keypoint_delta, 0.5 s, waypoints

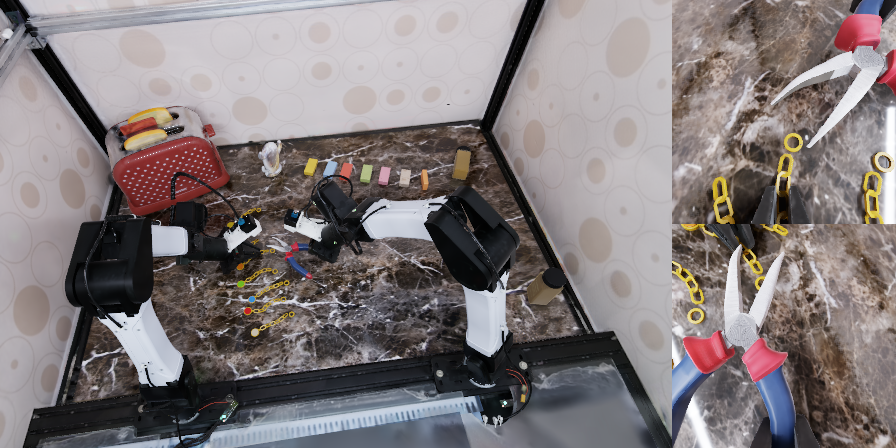R -76 817 493, -52 83 19, 31 -3 95, 13. L -226 845 501, 70 65 30, 40 0 -92, 8. Camera 859, -2 82 57, 100 2 0

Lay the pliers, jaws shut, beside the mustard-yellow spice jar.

R526494518505497524499498497 L500495500506499489494497518
